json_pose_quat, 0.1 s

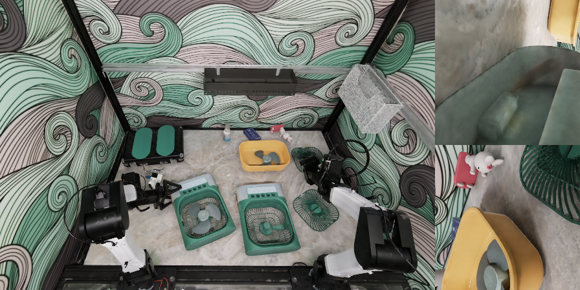R 420 -323 123, 84 8 -53, -46 -41 -79, 61. L 309 237 53, 35 -85 -40, 15 -36 92, 85. Camera -120 62 884, 65 0 -76, 0 -100 1
{"right": {"position": [0.420, -0.323, 0.123], "rotation": [0.291, -0.745, 0.459, -0.386], "gripper": 0.061}, "left": {"position": [0.309, 0.237, 0.053], "rotation": [0.540, 0.819, 0.164, 0.105], "gripper": 0.085}}

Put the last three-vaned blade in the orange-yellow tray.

{"right": {"position": [0.390, -0.290, 0.118], "rotation": [0.254, -0.805, 0.403, -0.353], "gripper": 0.062}, "left": {"rotation": [0.540, 0.819, 0.163, 0.105], "gripper": 0.080}}
